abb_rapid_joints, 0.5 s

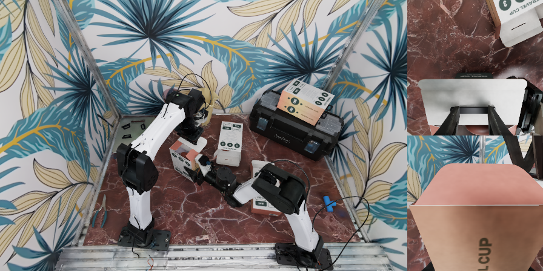R joints 56 126 53 74 -3 -2, 294 158 115, 52 86 -3, 86 -52 -1, 56. L joints -23 109 114 -86 2 7, 354 158 207, 12 -6 -99, -49 -87 0, 33. Camera -135 55 883, 61 6 -79, 10 -100 0
T_ROB_R: MoveAbsJ [55.8,125.6,52.7,74.0,-2.7,-2.1], vmax, fine, tool0;
T_ROB_R: g_MoveTo 55.8;
T_ROB_L: MoveAbsJ [-22.6,109.0,113.6,-85.8,1.7,7.4], vmax, fine, tool0;
T_ROB_L: g_MoveTo 32.5;

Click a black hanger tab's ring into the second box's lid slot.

T_ROB_R: g_MoveTo 54.6;
T_ROB_L: MoveAbsJ [-22.6,113.1,123.7,-93.6,1.4,7.4], vmax, fine, tool0;
T_ROB_L: g_MoveTo 61.5;
